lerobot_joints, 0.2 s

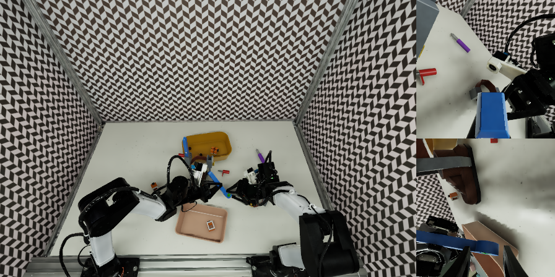R joints 7 77 34 -19 -46 40, 251 -149 85, 22 75 -63, -26 -57 -78, 34. L joints -50 109 40 58 15 -40, 273 -93 119, 40 -90 -19, -61 -41 68, 12. Camera -114 -56 892, 63 0 -77, -1 -100 -1
{"right_j1.pos": 6.7, "right_j2.pos": 76.9, "right_j3.pos": 33.7, "right_j4.pos": -18.8, "right_j5.pos": -45.6, "right_j6.pos": 40.5, "right_grip.pos": 37, "left_j1.pos": -49.9, "left_j2.pos": 108.9, "left_j3.pos": 39.8, "left_j4.pos": 58.0, "left_j5.pos": 15.5, "left_j6.pos": -39.6, "left_grip.pos": 13}

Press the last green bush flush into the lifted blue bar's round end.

{"right_j1.pos": 4.9, "right_j2.pos": 76.5, "right_j3.pos": 35.7, "right_j4.pos": -22.9, "right_j5.pos": -47.1, "right_j6.pos": 28.3, "right_grip.pos": 38, "left_j1.pos": -48.8, "left_j2.pos": 108.8, "left_j3.pos": 40.1, "left_j4.pos": 53.0, "left_j5.pos": 10.4, "left_j6.pos": -38.7, "left_grip.pos": 0}
